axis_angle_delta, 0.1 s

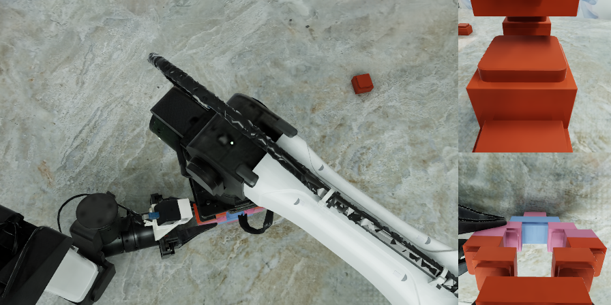R 265 -9 153, -2 -1 -100, 24 -97 1, 63. L 253 37 46, 21 -95 -21, -97 -22 2, 31. Camera 152 2 742, 29 -1 -96, -4 -100 0

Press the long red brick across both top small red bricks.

right position: 0.0 0.1 -0.2; rotation: 0.48 -0.82 -0.32 1.4; gripper: 2.2
left position: 0.0 0.0 0.0; rotation: -0.28 -0.21 -0.94 0.1; gripper: 0.0
